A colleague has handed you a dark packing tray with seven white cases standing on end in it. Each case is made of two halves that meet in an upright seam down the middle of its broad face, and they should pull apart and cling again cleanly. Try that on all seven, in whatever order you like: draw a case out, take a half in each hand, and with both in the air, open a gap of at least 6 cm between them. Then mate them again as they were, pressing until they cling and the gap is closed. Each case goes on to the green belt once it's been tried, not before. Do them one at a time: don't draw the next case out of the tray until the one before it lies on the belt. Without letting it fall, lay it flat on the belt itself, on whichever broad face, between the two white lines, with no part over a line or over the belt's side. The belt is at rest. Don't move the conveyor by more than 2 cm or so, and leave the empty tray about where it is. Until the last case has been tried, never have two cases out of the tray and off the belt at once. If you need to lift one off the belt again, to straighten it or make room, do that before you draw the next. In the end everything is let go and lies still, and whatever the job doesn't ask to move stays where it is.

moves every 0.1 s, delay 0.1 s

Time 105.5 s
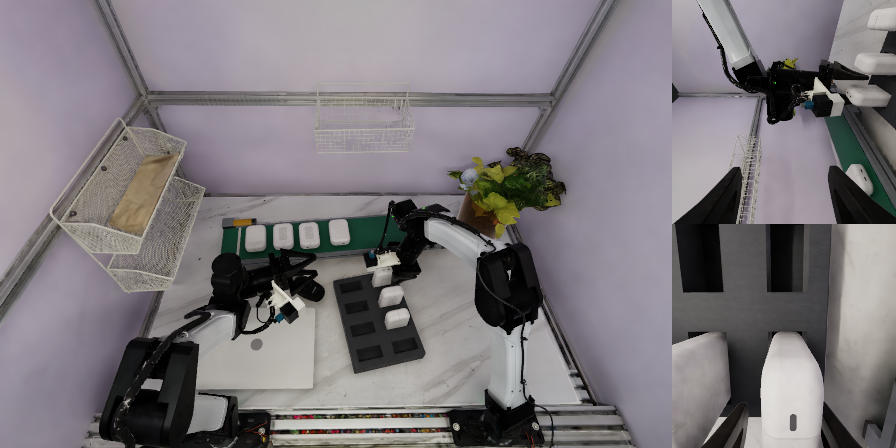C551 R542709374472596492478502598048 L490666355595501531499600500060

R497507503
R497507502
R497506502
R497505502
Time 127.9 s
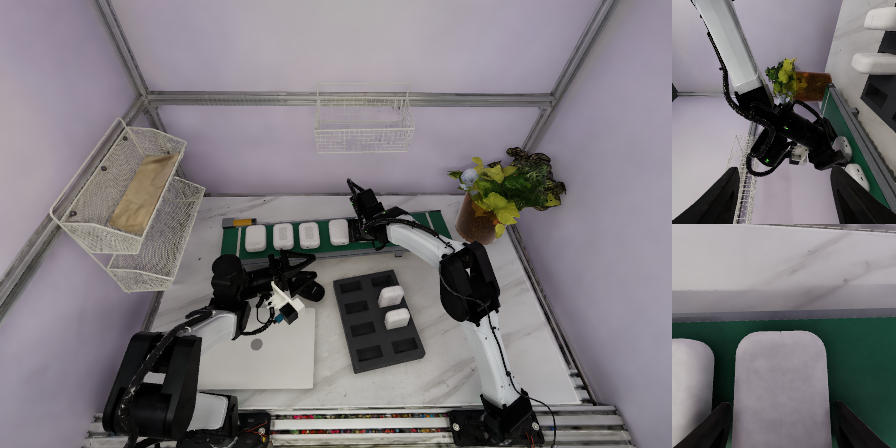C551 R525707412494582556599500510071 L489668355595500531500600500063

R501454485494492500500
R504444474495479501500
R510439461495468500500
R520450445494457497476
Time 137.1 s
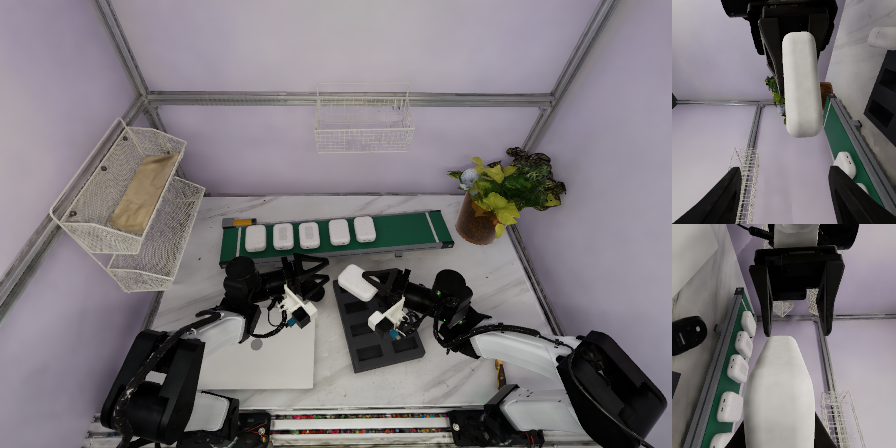C551 R518670350409506541496400507027 L497668353596500528500600500061

R502490502504502502490
R502493502503502502490
R502495502
R501498501
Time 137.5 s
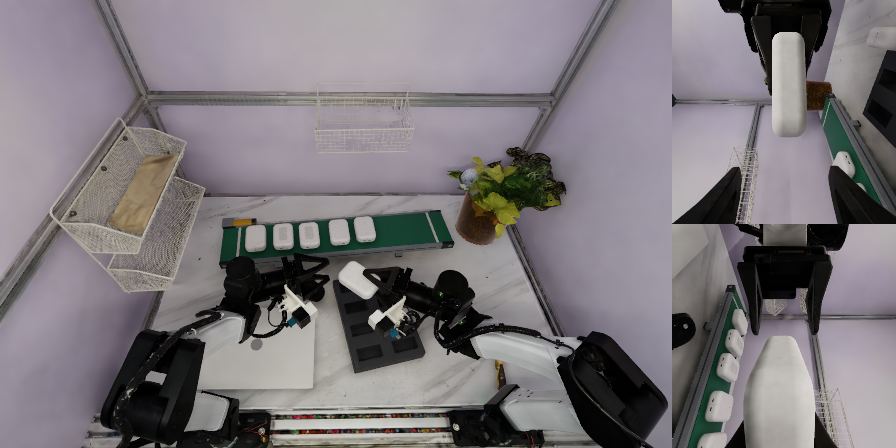C551 R519667350409502542498400502027 L497668353596501528500600499061

hold
hold
R500502500
hold
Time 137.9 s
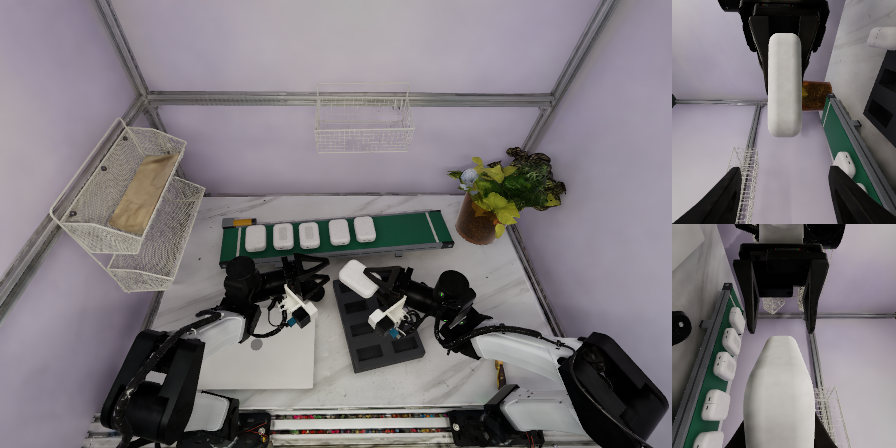C551 R519666350410502543499400501027 L497668353596500528500600499061

L504501501500498500500
L509501503500496500500
L519501500500496500500
L526501497500495500500
L529501494500496500500
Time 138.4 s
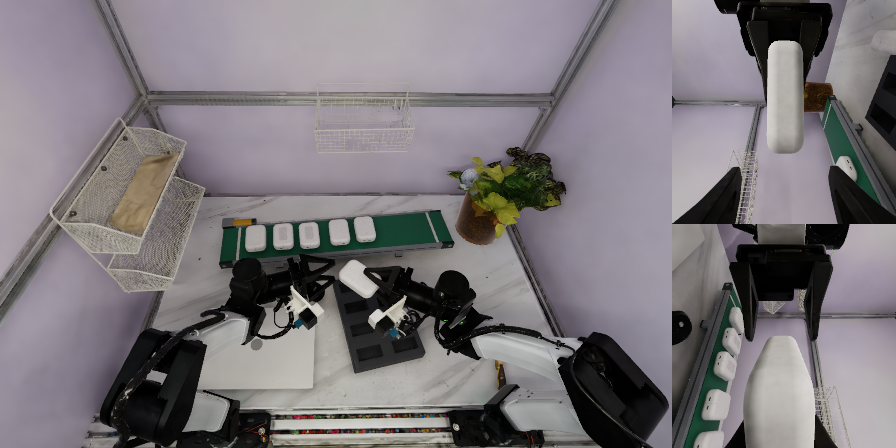C551 R519667350410502543499400501027 L503668351596500528500600499061

L528501492500497501500
L520501494500497501491
L514500496501498500491
L506499499502498500489
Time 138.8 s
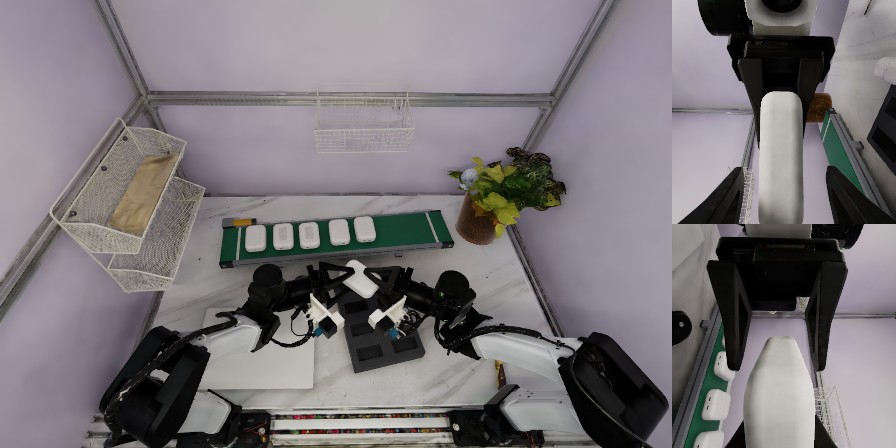C551 R519667350410502543499400501027 L511669347596502528499600498054

L502498501502499500493
L499498501502499500462
L499498501502499500465
L499499501502499500482
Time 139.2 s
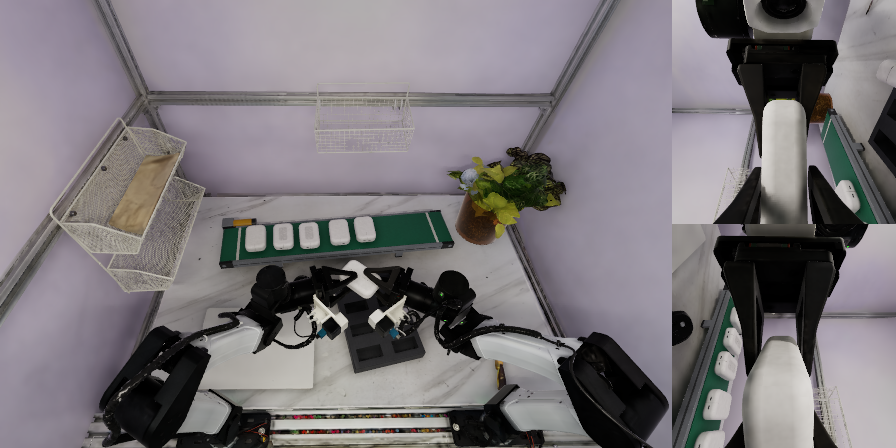C551 R519667350410502543498400502027 L513668347596501528499600498027

L499500501501499500485
R505499505500502500490 L499499501502499500485
R509499510500503500490 L499500501501499500485
R520499520500508500490
R530499529500512500490
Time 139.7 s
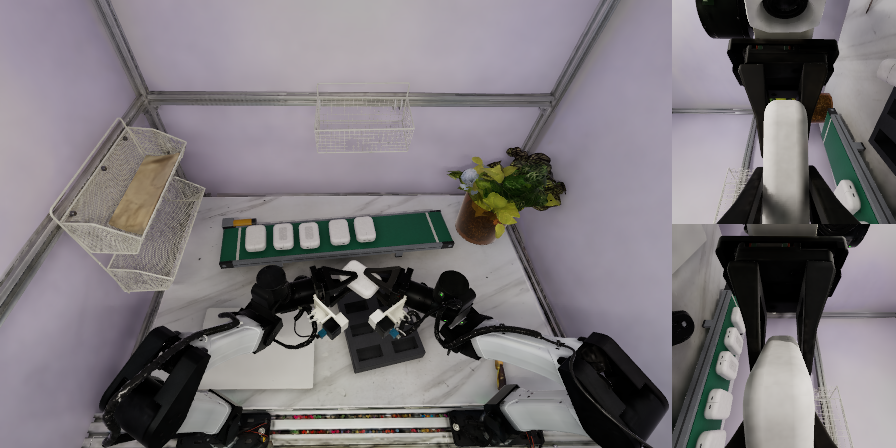C551 R520667351409502542498400502027 L513668347596501529499600499027

R541499539500517500490
R550499547500522500490 L498500500
R539499534500517500490 L497500500
R525499519500510500490
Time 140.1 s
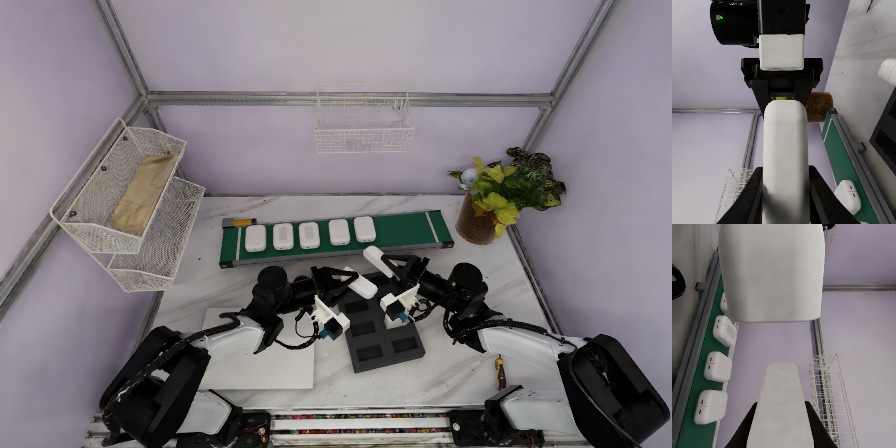C551 R533667363419502559499400502027 L513668347596501529499600499027

R513499509500505500490
R508500506
R505500503 L500500498
R504500503 L500500498
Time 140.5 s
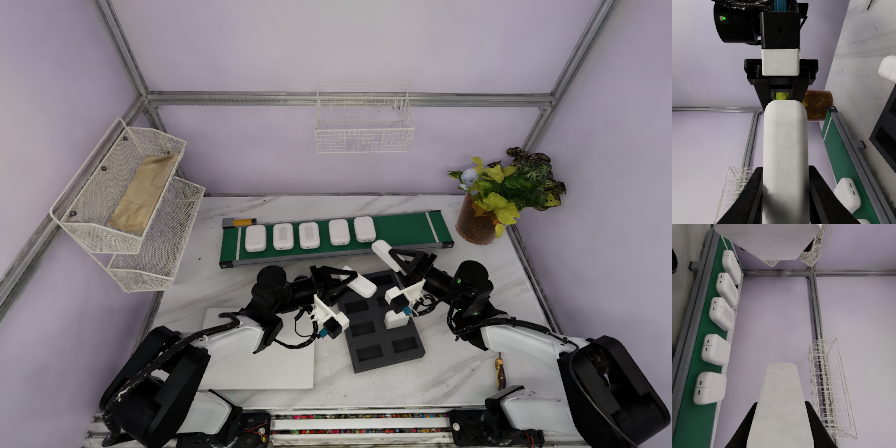C551 R535667364420502561499400502027 L513668347596502529499600499027

R504500503
R504500503
R503500502
hold
hold
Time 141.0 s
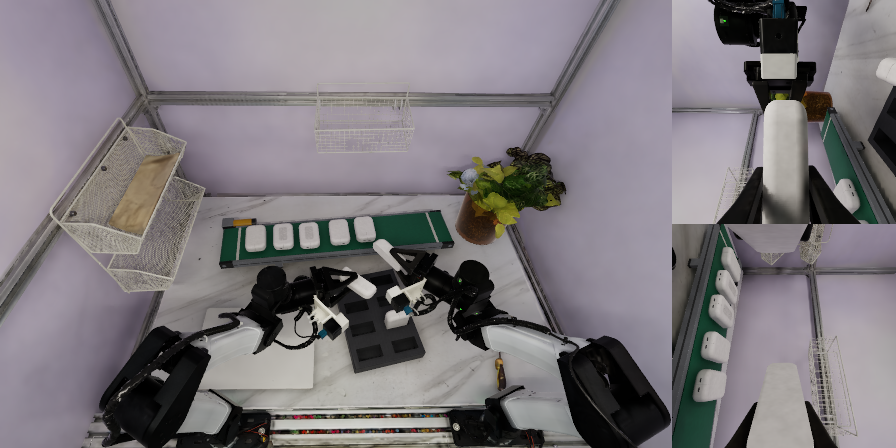C551 R536666365421502561499400502027 L513669347596502529499600499027

hold
R494501496499498500490
R488501492499496500490
R478500484500492500490
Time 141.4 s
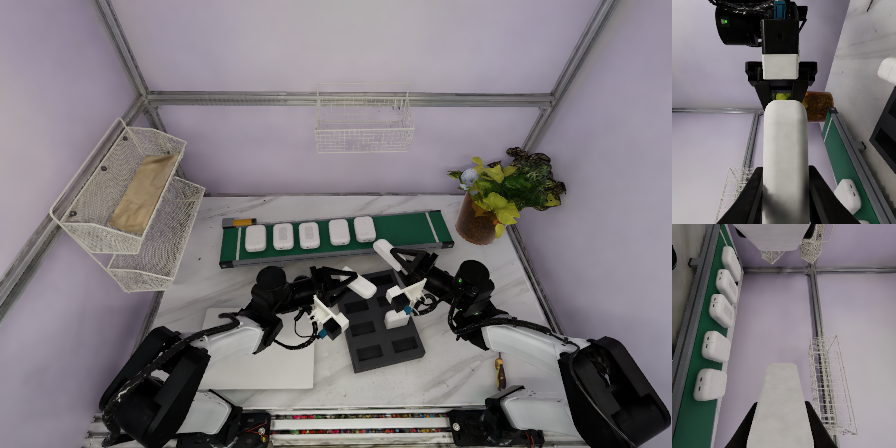C551 R536667365421503561499400502027 L513668347596501529499600499027

R470500477500489500490
R467499473500487500490
R468500473500488500490
R474500477500490500490
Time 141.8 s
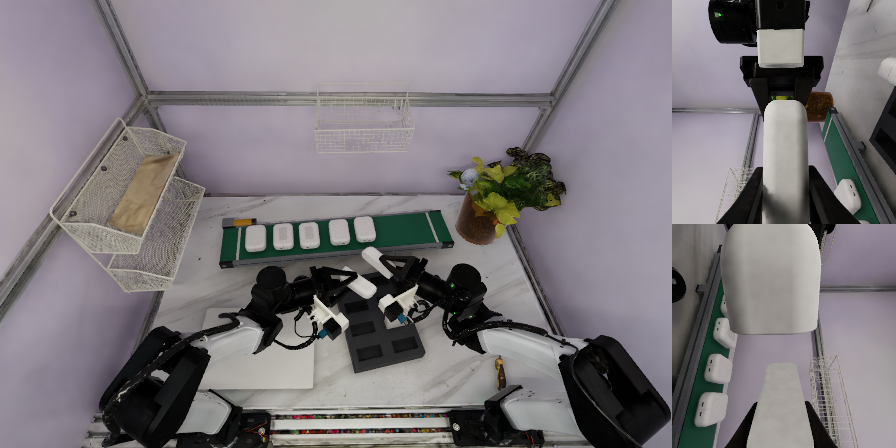C551 R528667359416503553498400503027 L513668347596501529499600499027

R479499480500491500490
R484499485500493500490
R486499487500494500490
R482499480500491500490 L499500502500499500490
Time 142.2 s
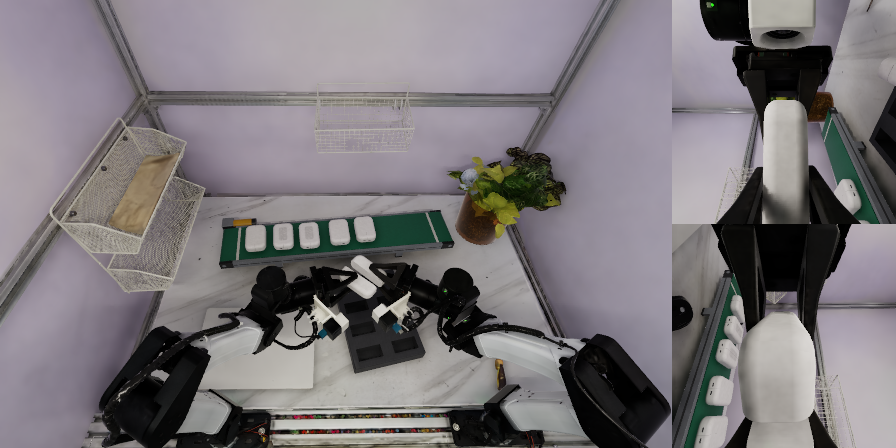C551 R522667353412503547498400503027 L513668347596501529499600499027

R478498474501488501490 L499500504500497500490
R476498470501486501490 L498500506500496500490
R474498465501483501490 L498500508500495500490
R472498461501481501490 L499499509500495500490
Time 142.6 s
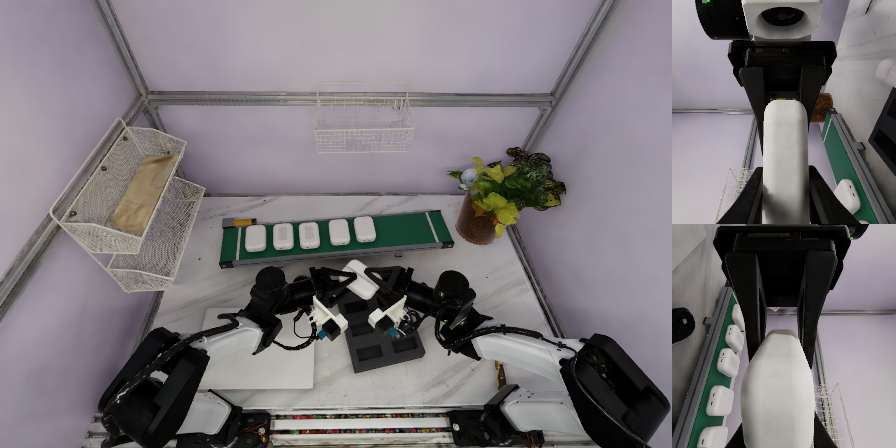C551 R519667351411503545498400503027 L512668347596501529499600499027

R471498458501480501490 L499499509500495500490
R475498461501481501490 L500499510500495500490
R476498462501480501490 L501499510500495500490
R476498462501480501490 L501499511500494500490
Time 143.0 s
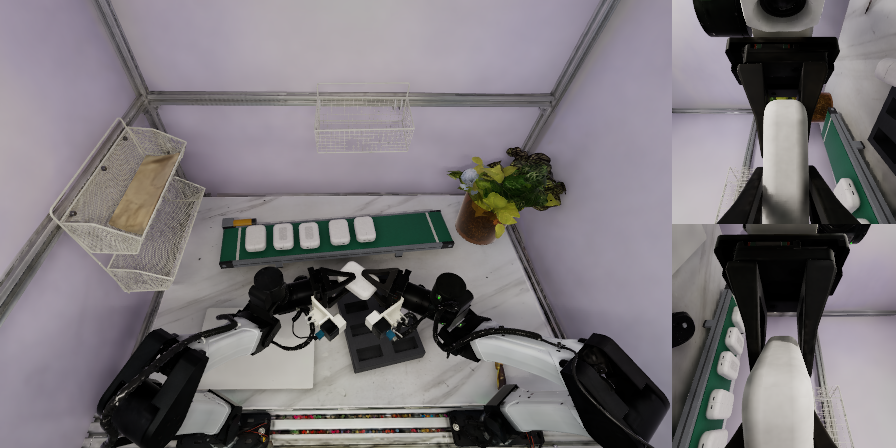C551 R518667350411503545498400503027 L511668346596501528499600499027

R477498462501480501490 L501499512500494500490
R477498462501480501490 L501499512500494500490
R477498462501480500490 L501499511500494500490
R477498462501480501490 L501499511500494500490
R477498462501480501490 L501499512500494500490
R489498481501488501490 L502499507500497500490
R501498499501496500490 L504499503500500500490
R504498502501498500540 L504499502
R506498505501499500540 L504499503
R503498502501498500540 L503499503
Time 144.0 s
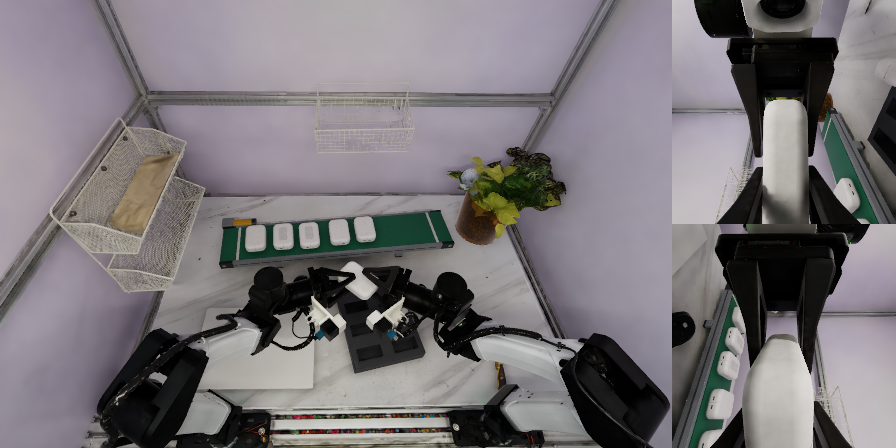C551 R519667351411503545498400503064 L511668346596501528499600499027

R498498497501497500529 L503499503
R499507499493503499521 L504499503
R501515503484510497508 L504499503
R503516503472518498500 L503499503
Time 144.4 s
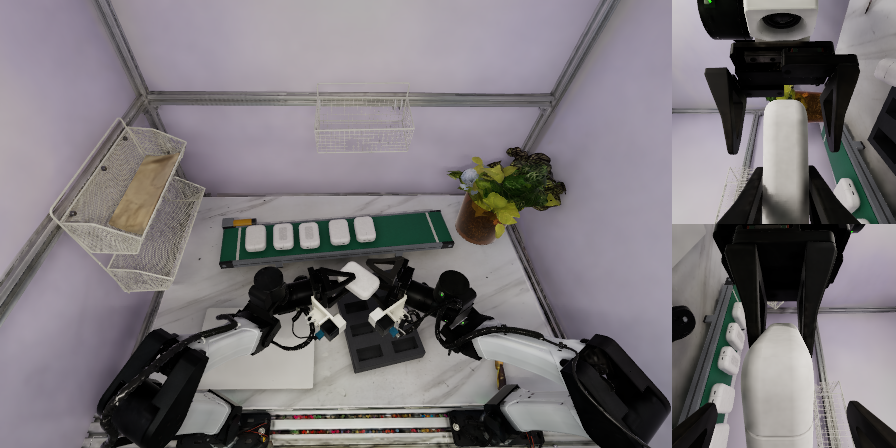C551 R520668352412504547498400505092 L512669346596501528499600499027

R503515500463524500500 L503498503
R503510499455530502500 L502497502
R506510499448535503500 L502498501
R507516497442536503500
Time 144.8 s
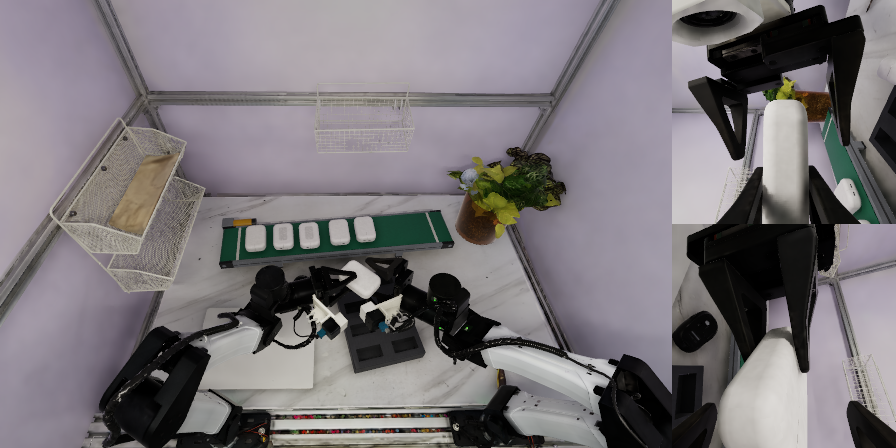C551 R519666350424522561507409541092 L512668347596501529499600499027

R508523492438536502500
R509528487435536502500
R507530483433535502500
R508529481436534501500
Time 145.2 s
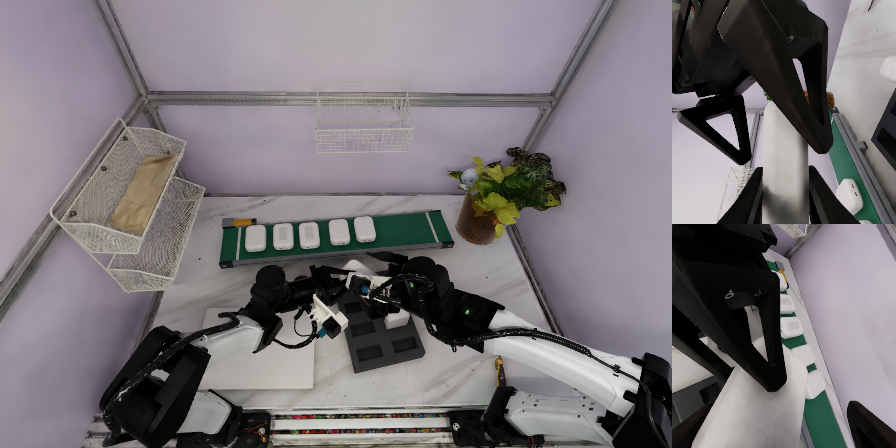C551 R518665348441554561532447578092 L512668347596501529499600500027

R509527478439532500500
R506523481450527501500
R503517484460522502500
R502513490473515502500
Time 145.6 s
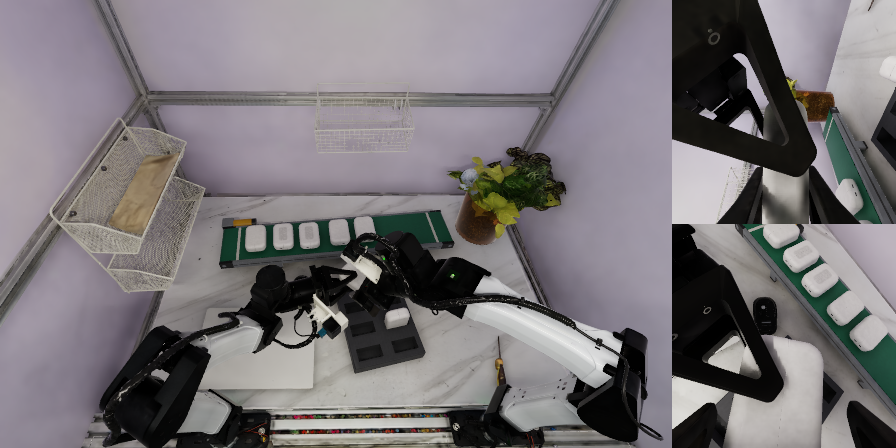C551 R518667346454577544557487581092 L512668347596501529499600500027

R499508494483510502500
R497506495489505502500
R496505496493502501500
R496505497495500500500
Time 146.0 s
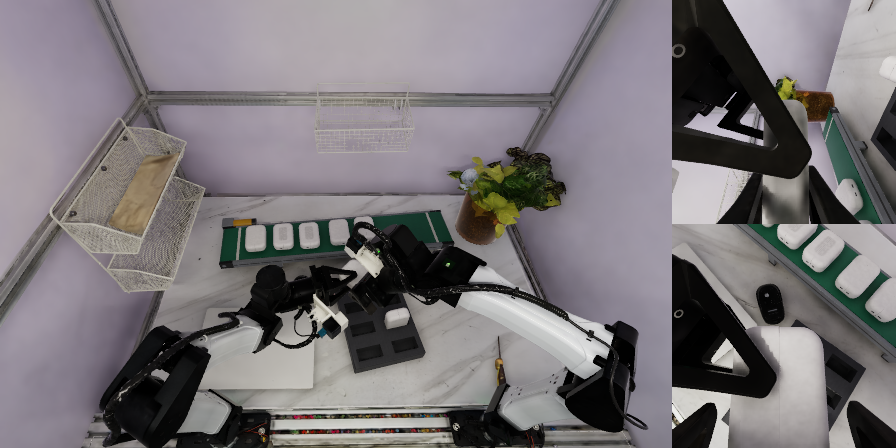C551 R518667345456581540565498576092 L512668347596501529499600500027

R495505497496499500500
R495504498497498500500
R495504498497498500500
R496503498
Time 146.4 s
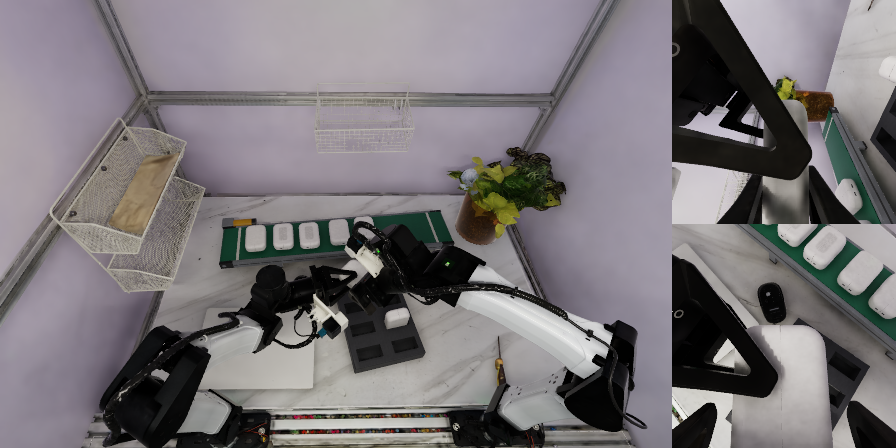C551 R518668345456581538565499576092 L512668347596501529499600499027

R498502499
hold
hold
hold
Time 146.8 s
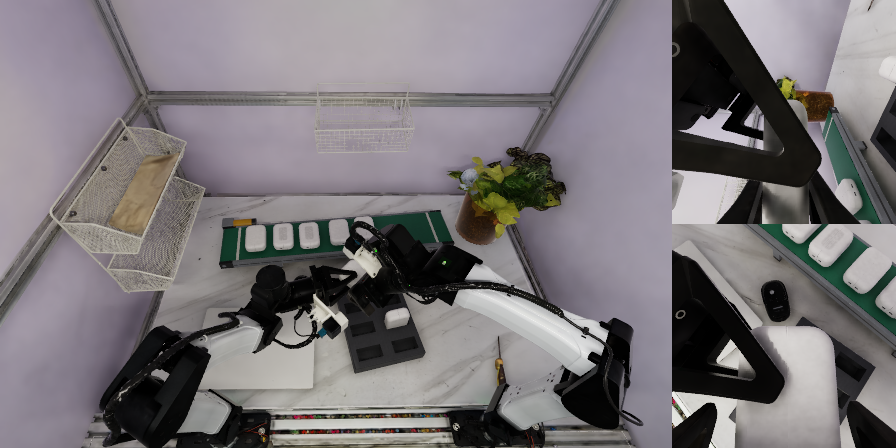C551 R517668344455582536564501577092 L512668347596501529499600499027

hold
R500500500500500499460
R500500500500500499460
R500500500500500499471
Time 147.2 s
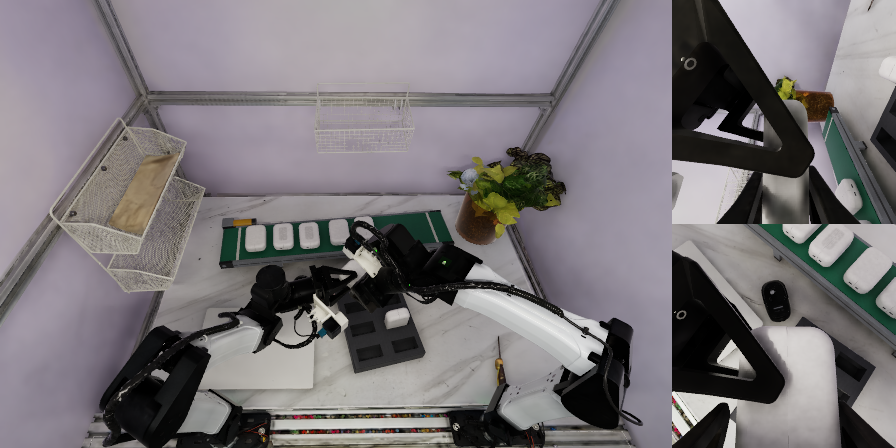C551 R518669345457582537565500576060 L513668347596501529499600499027

R498500499500500501486
R498499499500500501486
R498500499500500501486
L499500500500500500538
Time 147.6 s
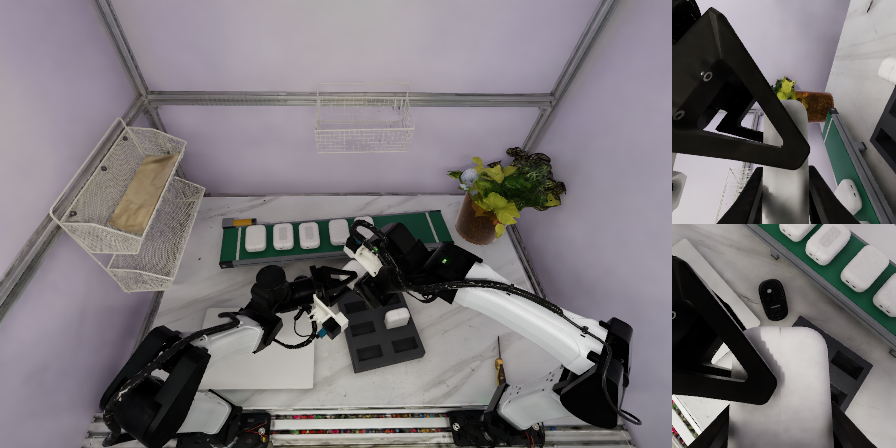C551 R518669345457582537565500576060 L513668347596501529499600499027

L499500500500500500538
R500500505501501501490 L493500499500502500526
R502501511501503501490 L487500499500504500500
R507504526502507501490 L469500505500504500500
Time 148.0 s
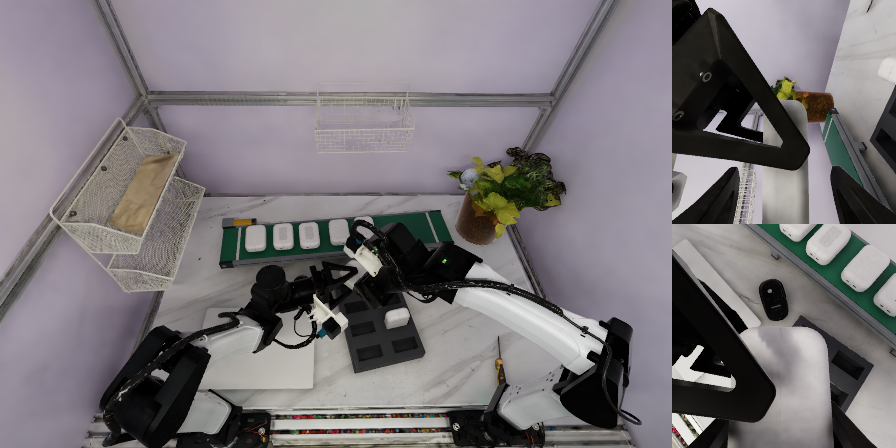C551 R518669345456582536565501576060 L512668347596501528499600499063

R512506539502511501490 L453500511500503500500
R521509559503517501490 L449500513500502500500
R526510570503521501490 L453498509501502500500
R529509579504524502490 L468498503501503500500
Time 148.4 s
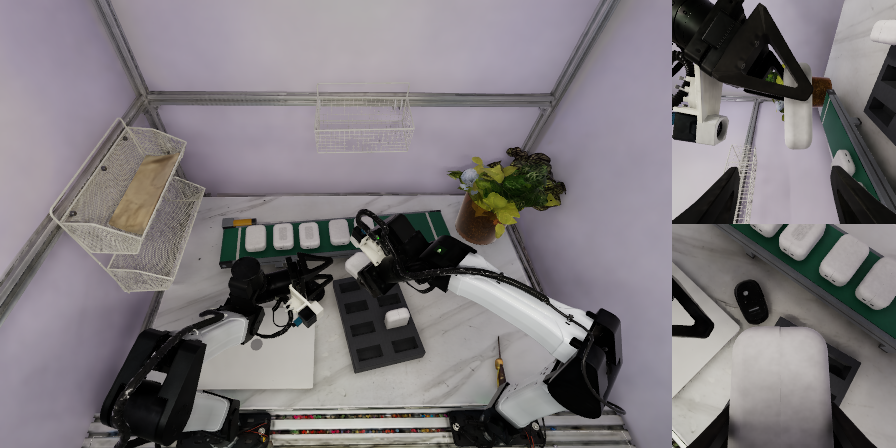C551 R524674358463584540575501566060 L495668355595501532499600499063

R531509582505525501490 L477498502500502500500
R533509583505526501490 L489498499
R534509582505526500490 L495499500500501500500
R535511582505526500490 L498499499
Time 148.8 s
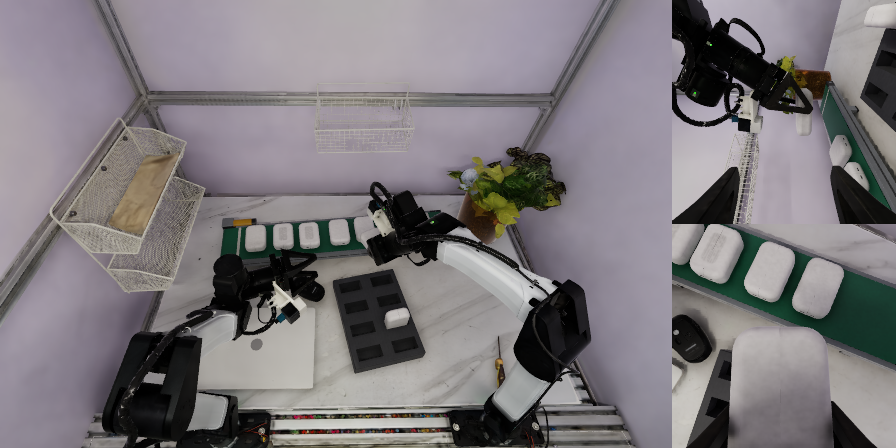C551 R532680380473584547588502547060 L490668356595501532499600500063

R536512581505527499490
R532516575505525500490
R529520569505523501490
R521526547505516501490
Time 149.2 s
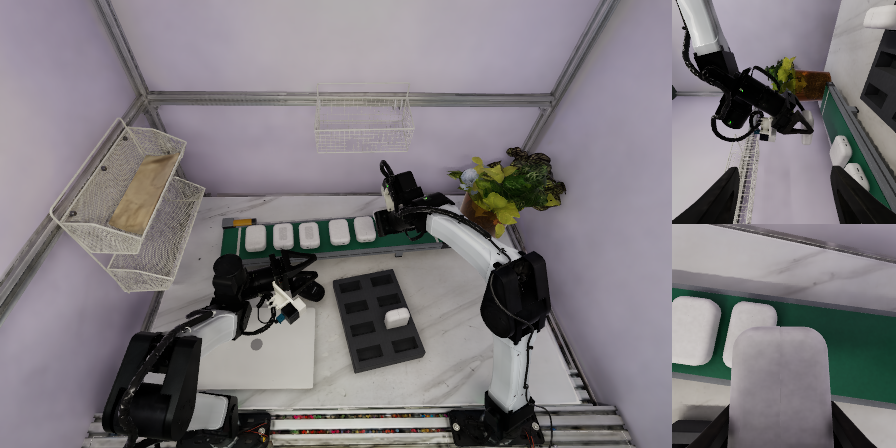C551 R541688407487583554598501521060 L490668356595501532499600500063

R515529531504511500490
R511524514503506499490
R509521506501504498490
R508515503501503498490
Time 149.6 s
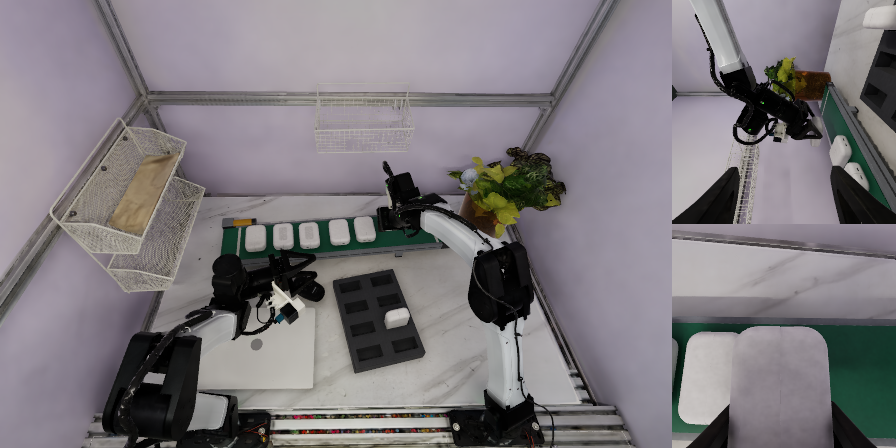C551 R543696413490583555599502515060 L489668356595501531499600500063

R508509504501503498490
R508506504502503498490
R508505504501503498490
R508506503501503498490
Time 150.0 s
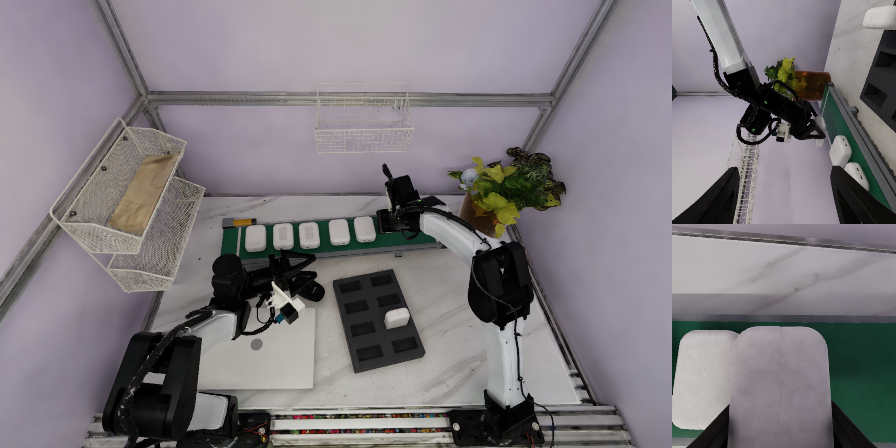C551 R543697413490583555599503514060 L489668356595501531499600500063

R508505503501502497490
R508505502501502498490
R507504502
R505502502
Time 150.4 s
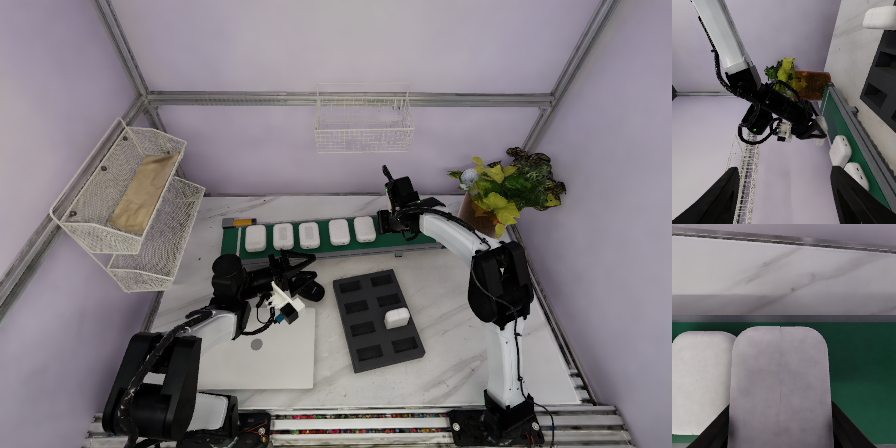C551 R544698413492582556599501513060 L489668355595501531499600500063

R503500502
hold
hold
hold
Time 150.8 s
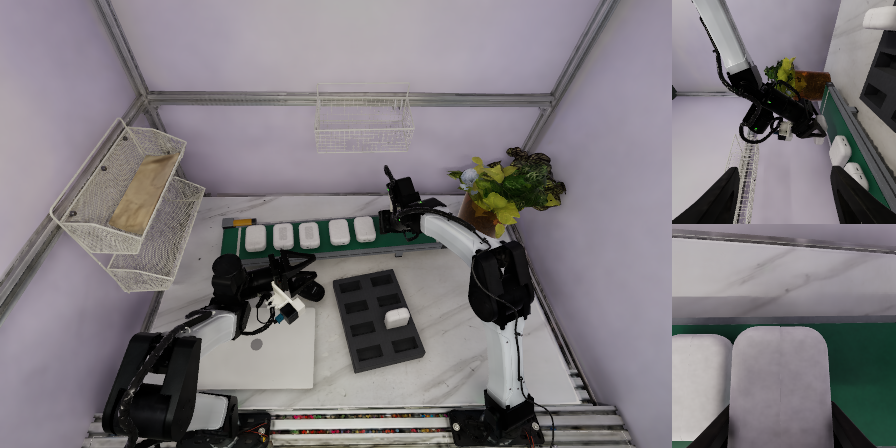C551 R545698414493582557599501512060 L489668355595501531499600500064

hold
R498503501
R498506502501500500490
R498514503
R498520502
R498523501
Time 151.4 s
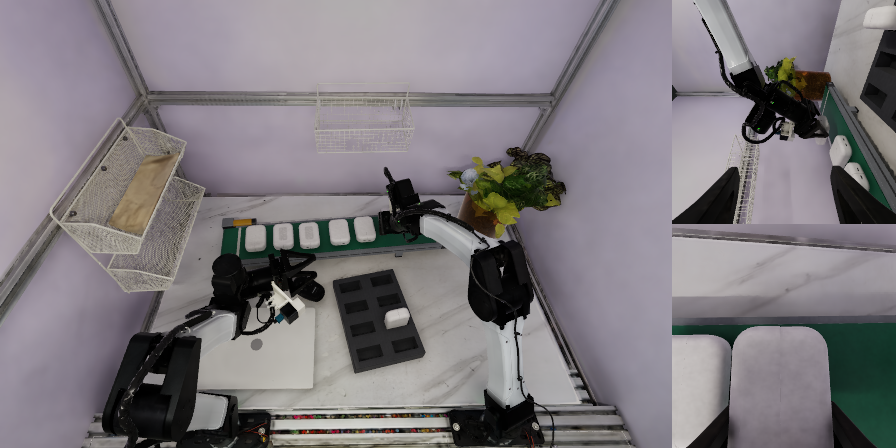C551 R545701414493582557599501512060 L489668356595501531499600500064

R498522500
R498515500
R498509501501500501490
R498504502
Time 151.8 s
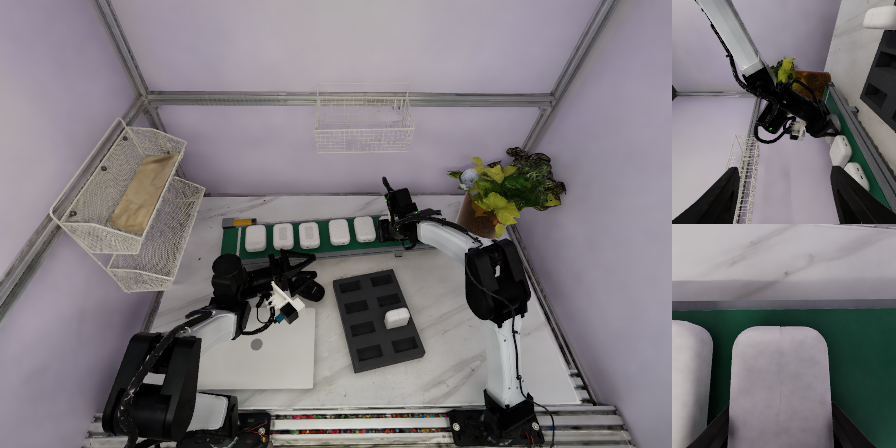C551 R545708413493582557599500512060 L489668356595501531499600500064

R498505500
R498504499499499500514
R499504498499499500513
R500500494496499499510
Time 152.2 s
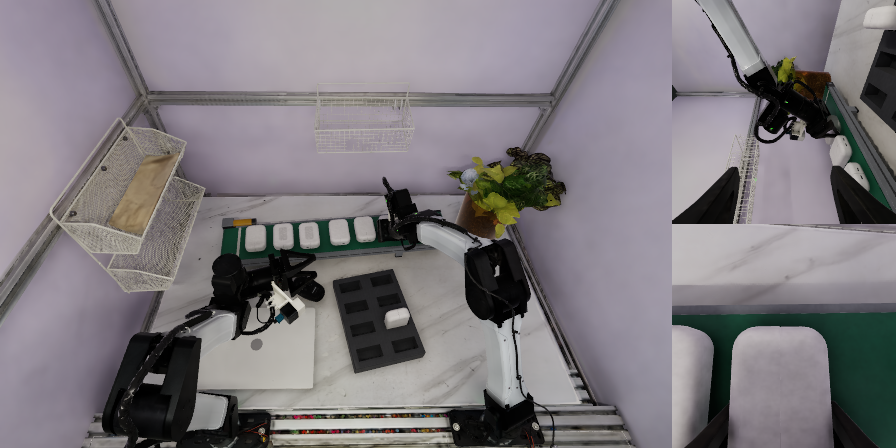C551 R545708414493581558599501512071 L489668356595501531499600500064

R502496490494499498500
R501478486493498498500
R499458486493496499500
R497441475494486499500
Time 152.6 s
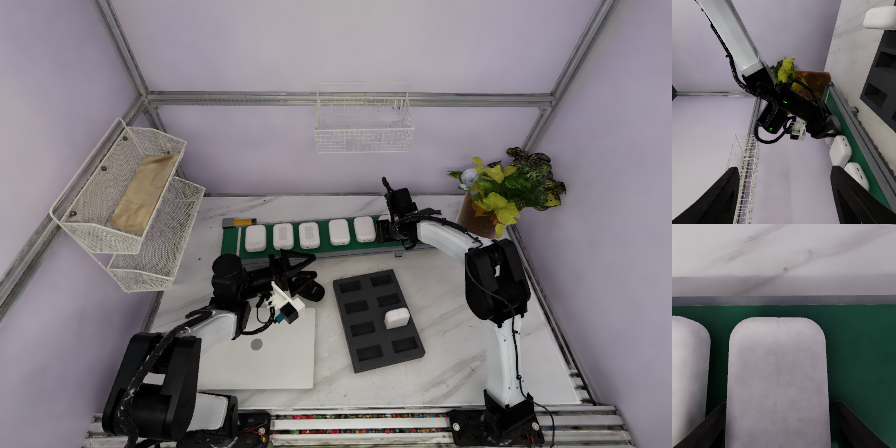C551 R546707412494584554599499512071 L489668356595501531499600500064

R496432461495476499500
R499441442494465497476
R500450433494458495476
R503471425491453493487
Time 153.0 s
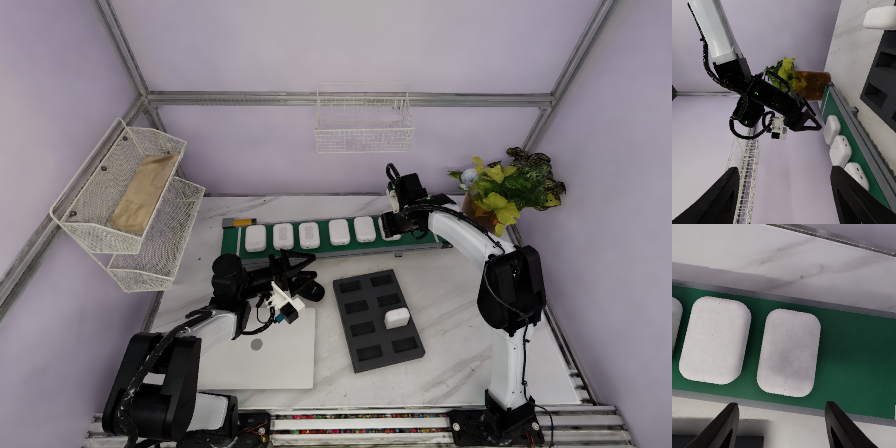C551 R546688402484585549593497536049 L489668356595501531499600500064

R503488421489450491500
R504498418488449490500
R504498417488448490500
R504493417489448491500
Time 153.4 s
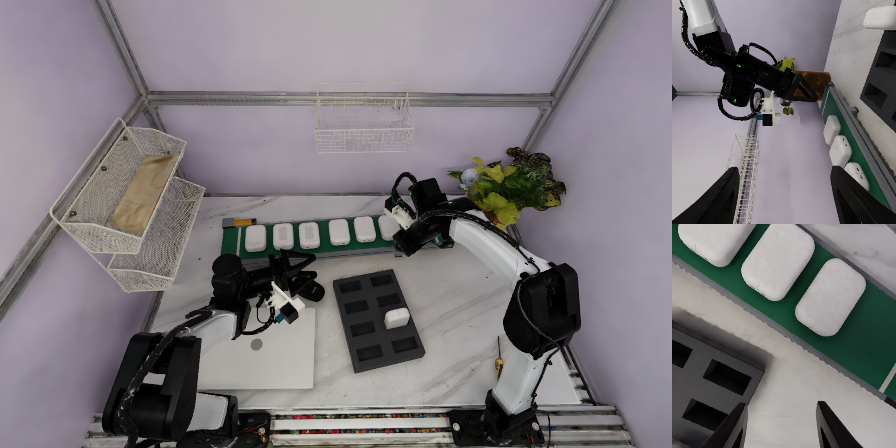C551 R549687382476592530567493574048 L489668356595501531499600500064

R504490418490448491500
R504491417490448491500
R504493417490448491500
R500497423491450493500
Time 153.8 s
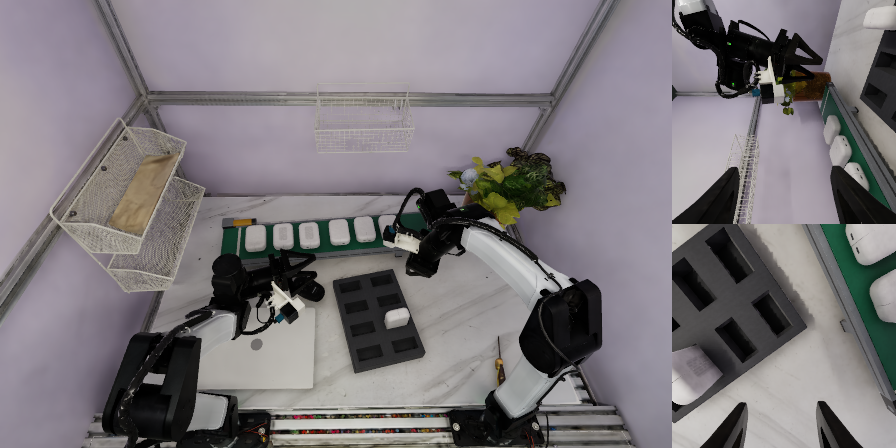C551 R552686363477596513526493596048 L489668356595501531499600500064

R499500429492453494500
R497506444493463497500
R495512456495472498500
R495513468495482500500
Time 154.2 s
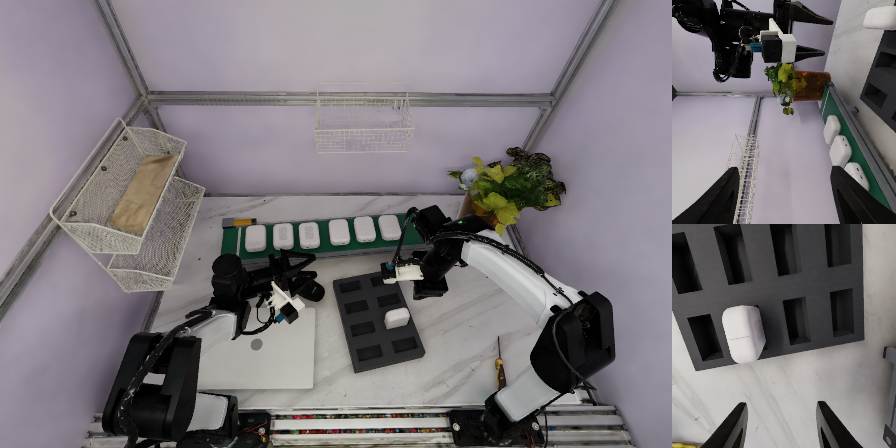C551 R552689349481598501488497599048 L489668356595501531499600500064

R496511475495489501500
R496502483497494502500
R496496485497496502500
R496493485497497502500
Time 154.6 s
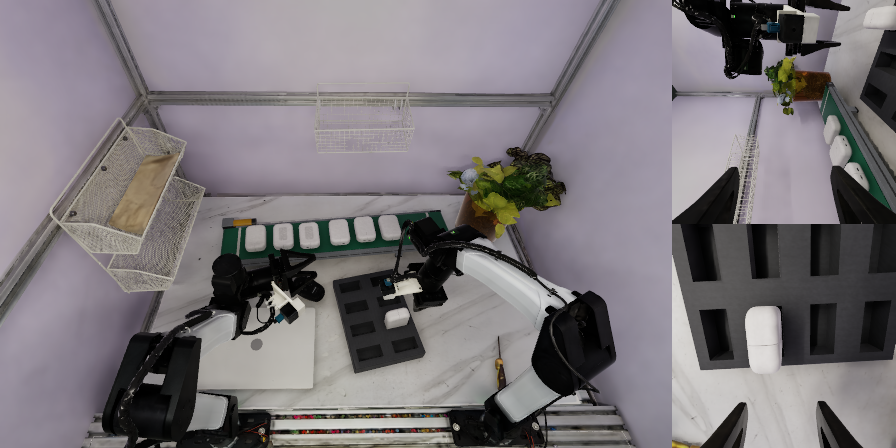C551 R551693347482598498481498598048 L489668356595501531499600500064

R497493485496497502500
R498493485496497502500
R498493485496497502500
R498493485496497502500
R499494488497498502500
